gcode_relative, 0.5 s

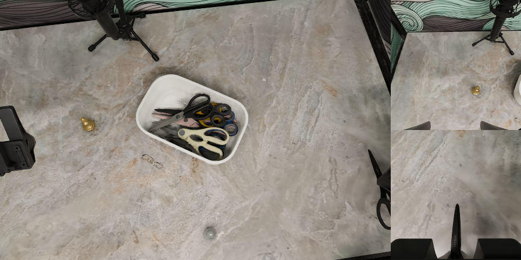R 200 -414 57, 46 20 -86, 8 -98 -18, 13. L 336 302 215, 74 1 -67, 0 -100 -1, 74. Camera 139 6 735, 33 -5 -94, -14 -99 0

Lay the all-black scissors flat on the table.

T1 G91 G1 X-10.4 Y-23.4 Z-14.9 A0.3 B0.2 C-3.5 S0.0
T2 G91 G1 X0.1 Y0.0 Z0.3
